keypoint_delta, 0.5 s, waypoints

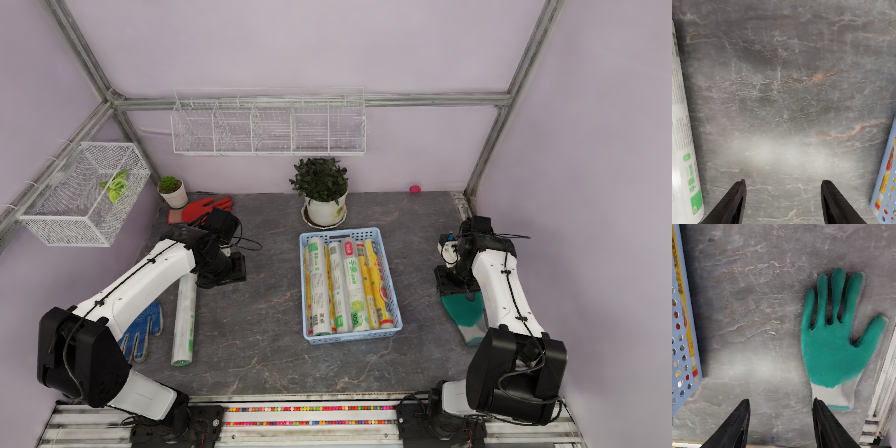R 289 738 394, -3 98 20, 99 1 11, 46. L -275 732 418, 0 97 23, 98 -5 21, 56. Camera 879, 0 77 63, 100 0 0

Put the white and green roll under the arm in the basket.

R500500500504500500495500500 L352493472485504498494497499
